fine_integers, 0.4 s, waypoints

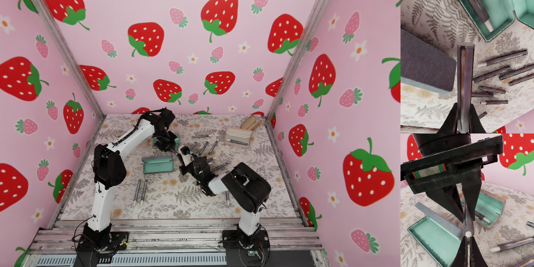R 351 -3 126, 74 65 -18, 66 -75 0, 5. L 394 38 122, 5 -27 -96, 67 -71 23, 14. Camera -148 -78 893, 65 -3 -76, -2 -100 3
35062,-260,12590,-19858,-7449,-16565,518,39425,3840,12228,26751,10407,-739,1424

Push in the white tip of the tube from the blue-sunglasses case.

35859,210,12118,-19940,-7410,-16591,408,38820,3156,12395,26642,10223,-1103,0
